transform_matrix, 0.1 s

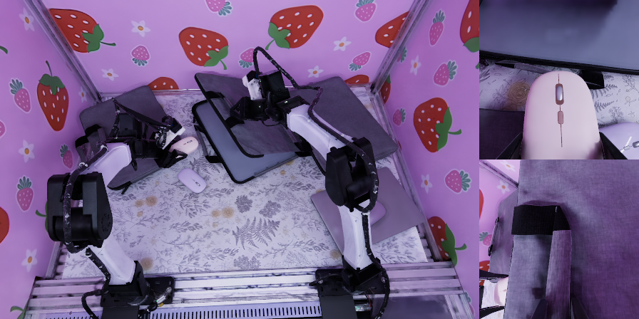R 512 3 172, 42 70 -58, 34 -71 -62, 20. L 418 197 100, 38 -62 -69, -84 -53 2, 59. Camera -89 5 910, 49 -1 -87, -4 -100 -2
right matrix: 0.841 0.338 0.423 0.512 -0.066 -0.712 0.699 0.003 0.537 -0.616 -0.576 0.172; gripper: 0.020
left matrix: 0.376 -0.845 0.380 0.418 -0.573 -0.535 -0.621 0.197 0.728 0.016 -0.685 0.100; gripper: 0.059

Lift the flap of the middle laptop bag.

right matrix: 0.822 0.359 0.442 0.512 -0.076 -0.699 0.711 0.008 0.565 -0.618 -0.547 0.188; gripper: 0.000
left gripper: 0.053
